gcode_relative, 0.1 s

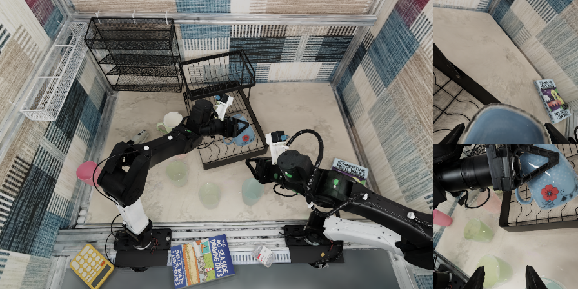R 178 -84 249, 63 58 -51, 32 -80 -51, 37. L 368 -56 191, 36 -86 -36, -63 -51 59, 72. Camera -156 28 920, 51 0 -86, -2 -100 -2

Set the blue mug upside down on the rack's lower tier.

T1 G91 G1 X-2.2 Y-3.6 Z-2.9 A-3.3 B1.7 C1.3 S35.9
T2 G91 G1 X6.6 Y-5.3 Z-7.1 A2.1 B-2.4 C-1.0 S30.7
